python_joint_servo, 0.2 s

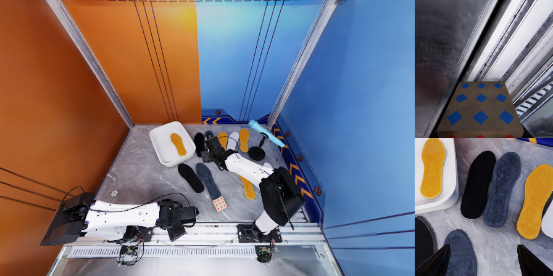R joints 34 97 64 -17 10 11, 383 -77 131, 64 22 -74, 34 -94 1, 76. L joints -81 85 46 -52 6 -20, 16 84 34, -11 2 -99, -86 -50 8, 55. Camera -61 -64 788, 65 0 -76, 0 -100 -1
right.servo_j([0.599, 1.685, 1.125, -0.298, 0.166, 0.188])
right.gripper.move(0.076)
left.servo_j([-1.411, 1.492, 0.803, -0.903, 0.112, -0.348])
left.gripper.move(0.055)

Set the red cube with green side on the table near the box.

right.servo_j([0.566, 1.557, 0.994, -0.299, 0.158, 0.194])
left.servo_j([-1.387, 1.458, 0.834, -0.976, 0.111, -0.324])
left.gripper.move(0.049)
